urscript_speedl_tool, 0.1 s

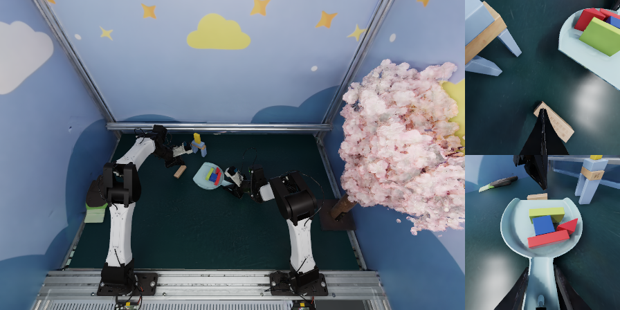R -17 875 491, -84 44 31, 40 11 91, 32. L -241 849 599, 51 85 13, 27 -2 -96, 0. Camera 894, 1 79 61, 100 -1 0

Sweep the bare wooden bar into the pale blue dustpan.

speedl(in_tool([0.057, -0.020, 0.074, 0.00, -0.33, -0.08]), a=5) # right
rq_move(255) # right
speedl(in_tool([-0.066, -0.016, -0.048, -0.01, -0.02, 0.04]), a=5) # left
rq_move(255) # left
